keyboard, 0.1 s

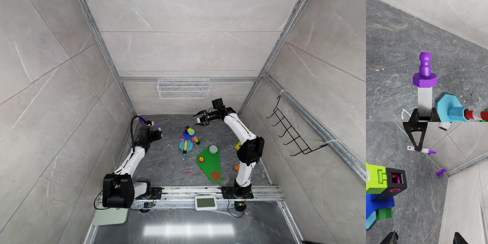R 94 608 534, -89 44 9, -27 -67 69, 60. L -177 712 495, 33 54 77, 87 -50 -3, 12. Camera 910, 0 76 65, 100 0 0

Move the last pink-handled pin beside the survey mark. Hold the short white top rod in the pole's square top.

R> a4 r6 w7 i1 q1 L> d7 r3 w2 i3 e3 j1 x12
